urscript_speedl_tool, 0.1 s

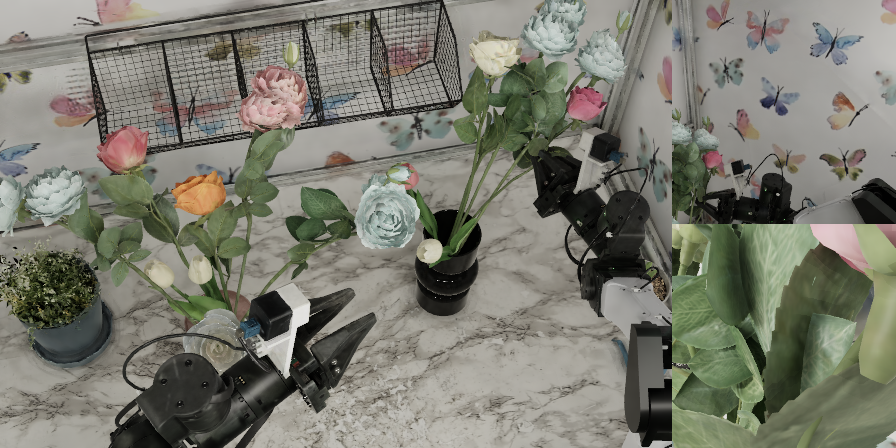R 301 1152 951, -53 -14 84, 78 32 54, 7. L 15 855 502, 79 -19 59, 59 -2 -81, 33. Camera 1460, 0 81 58, 100 0 0

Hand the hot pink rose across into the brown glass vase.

speedl(in_tool([0.000, 0.000, 0.000, 0.00, 0.00, 0.00]), a=5) # right
rq_move(255) # right
speedl(in_tool([0.000, 0.000, 0.000, 0.00, 0.00, 0.00]), a=5) # left
rq_move(167) # left
